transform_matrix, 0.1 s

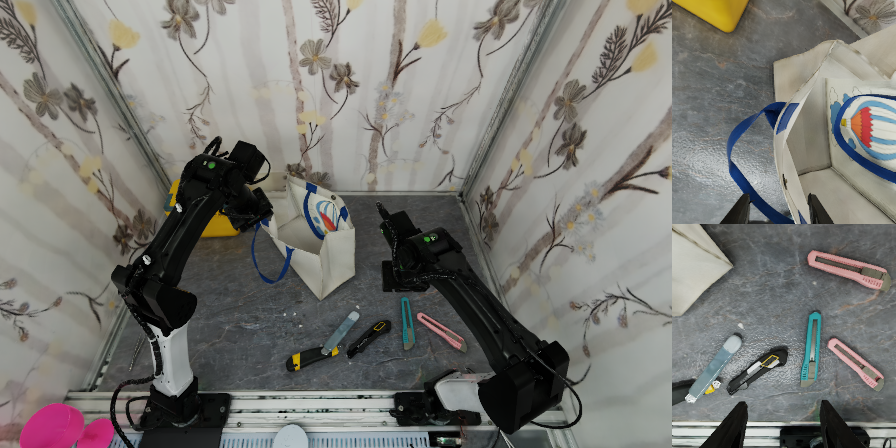R 241 -213 202, 23 0 -97, 1 -100 0, 51. L 387 137 271, 27 -14 -95, 49 -83 26, 42. Camera -126 -51 892, 63 -1 -78, -1 -100 1
right matrix: 0.974 0.005 0.225 0.241 0.005 -1.000 0.002 -0.213 0.225 -0.001 -0.974 0.202; gripper: 0.051
left matrix: 0.827 0.490 0.275 0.387 0.538 -0.832 -0.137 0.137 0.161 0.261 -0.952 0.271; gripper: 0.042

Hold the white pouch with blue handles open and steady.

right matrix: 0.981 0.007 0.193 0.238 0.008 -1.000 -0.004 -0.222 0.193 0.006 -0.981 0.181; gripper: 0.049
left matrix: 0.829 0.490 0.270 0.391 0.535 -0.835 -0.128 0.130 0.163 0.250 -0.954 0.239; gripper: 0.038
